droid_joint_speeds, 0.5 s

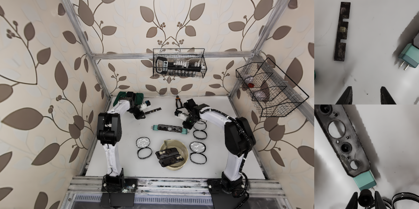R joints 24 109 80 -47 -7 -30, 359 -114 84, 17 22 -96, 82 -57 2, 20. L joints -6 119 93 -48 22 52, 453 198 91, 24 -40 -88, -87 -49 -1, 37. Camera -145 48 887, 66 4 -75, 1 -100 -4

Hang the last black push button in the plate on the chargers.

[0.06, 0.17, 0.17, -0.05, -0.05, -0.26, 0.83, -0.03, 0.55, 0.82, -0.37, -0.07, 0.07, 0.60]
